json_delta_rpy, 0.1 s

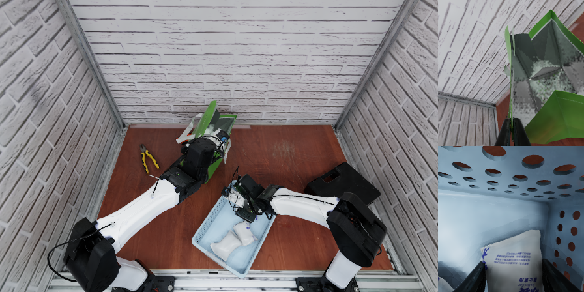R 275 -42 33, 31 21 -93, 88 -43 20, 54. L 404 130 283, 94 7 -33, -22 -61 -76, 2. Camera -103 59 886, 63 0 -78, 1 -100 1

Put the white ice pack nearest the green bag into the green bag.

{"right": {"position": {"x": -1.7, "y": -1.1, "z": 5.6}, "grip": 0.31}, "left": {"position": {"x": -0.2, "y": -0.7, "z": 5.4}, "grip": 0.00}}
